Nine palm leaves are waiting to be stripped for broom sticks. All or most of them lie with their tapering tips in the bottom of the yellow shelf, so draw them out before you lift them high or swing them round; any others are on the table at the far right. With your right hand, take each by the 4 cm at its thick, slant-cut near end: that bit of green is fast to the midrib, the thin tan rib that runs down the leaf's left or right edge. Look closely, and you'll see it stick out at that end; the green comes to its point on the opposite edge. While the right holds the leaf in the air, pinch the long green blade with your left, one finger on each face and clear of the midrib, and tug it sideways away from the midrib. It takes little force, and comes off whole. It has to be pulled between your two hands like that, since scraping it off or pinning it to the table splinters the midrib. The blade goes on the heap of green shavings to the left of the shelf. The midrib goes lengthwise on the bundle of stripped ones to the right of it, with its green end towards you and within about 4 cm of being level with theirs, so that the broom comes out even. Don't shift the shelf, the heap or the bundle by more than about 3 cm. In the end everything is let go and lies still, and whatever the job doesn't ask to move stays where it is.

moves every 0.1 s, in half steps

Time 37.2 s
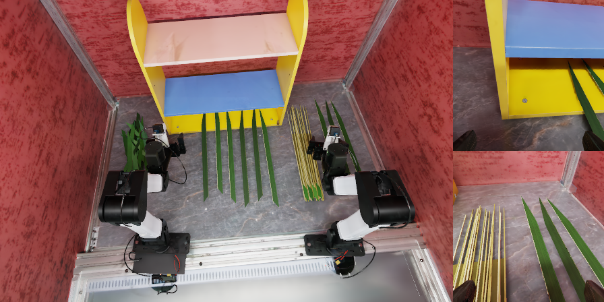C561 R594716384521535591598490481088 L435712389504533594600491499088

R483504484492498501460 L487506491490498499460
R467508469486496503460 L475512484480496498460
R451510451478494504469 L463516472470494497460
R444514438473494505489 L453514467464494497481
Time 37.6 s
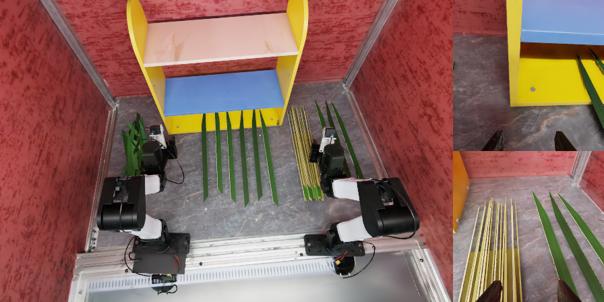C561 R589716381517539591598490486043 L432714387502540592600491502041

R465520450476500504495 L468510477470496497490
R469532443470500503500 L470516473466498499500
R466538436464502502500 L469524467460500500500
R471526447472500503500 L471516471466500501500
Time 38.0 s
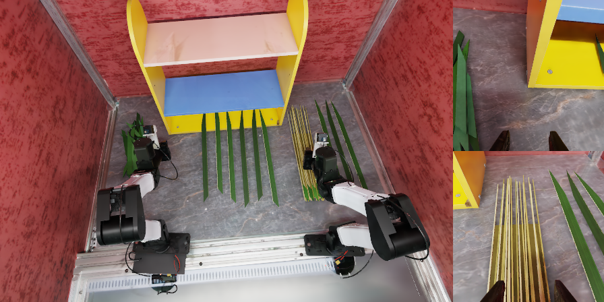C561 R579718373511551585599491493038 L424716383498556583599491508031

R467520445472502503500 L469508467464500502500
R463518442470502503500 L470510461460502502500
R466508453476502504500 L473506465466502501500
R467502451476502504500 L468506459464502502500
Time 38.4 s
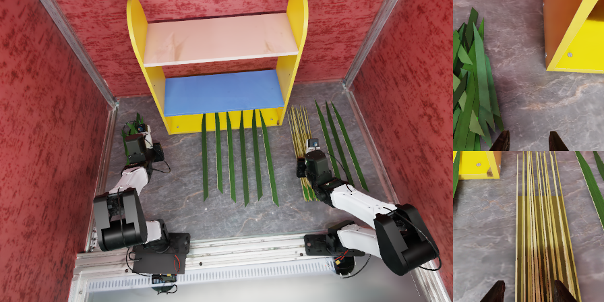C561 R572720366506562578600492499038 L419717380496567574599493512031

R465506442472504501500 L468508453458504502500
R470502453478502502500 L474502461466504501500
R469500447476504502500 L472498457464504500500
R470502441474504501500 L471508449456506500500
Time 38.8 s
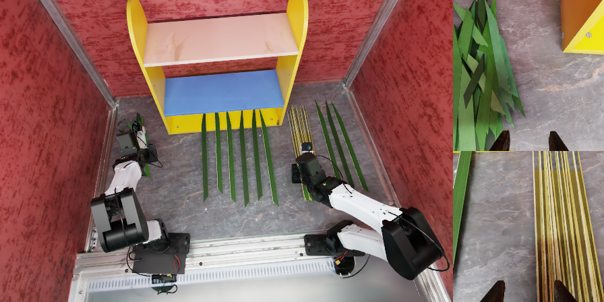C561 R565722358503572569600493503038 L413717375495580560599497513031

R473498451478504500500 L476508455462506498500
R471496449478504500500 L473508451458506498500
R471498443474506499500 L474508441454506498500
R476498453478506498500 L479504452462504498500
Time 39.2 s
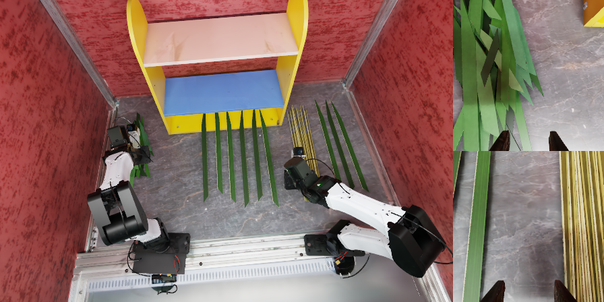C561 R558722351500579561600495506038 L408718371495588547599499512031

R475502447476506496500 L473502447458504498500
R472508439470506495500 L470502439452504497500
R477506450476504496500 L473500449460504498500
R479506452476506496500 L473498447460504498500
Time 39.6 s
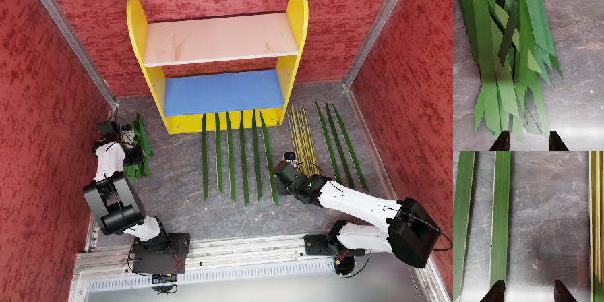C561 R551723343500587550599495509038 L402718366496595529599501512031

R483510452478506496500 L479498444460504496500
R477510450476504496500 L475496445460504496500
R485504464484504498500 L482496454470502497500
R491504473486506497500 L488496457472502497500
